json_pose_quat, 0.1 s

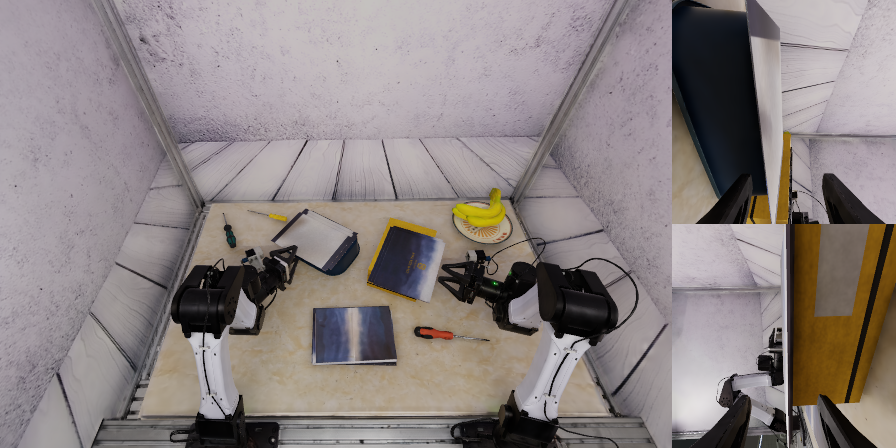R 373 -227 97, 43 90 -4, -4 -3 -100, 50. L 446 196 91, 82 -56 -7, 5 -5 100, 49. Camera -130 58 880, 66 1 -75, 0 -100 -2
{"right": {"position": [0.373, -0.227, 0.097], "rotation": [0.677, -0.703, 0.165, -0.145], "gripper": 0.050}, "left": {"position": [0.446, 0.196, 0.091], "rotation": [0.602, 0.648, 0.338, 0.321], "gripper": 0.049}}

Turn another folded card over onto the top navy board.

{"right": {"position": [0.383, -0.217, 0.095], "rotation": [0.672, -0.701, 0.173, -0.167]}, "left": {"position": [0.454, 0.189, 0.077], "rotation": [0.596, 0.648, 0.349, 0.320], "gripper": 0.050}}
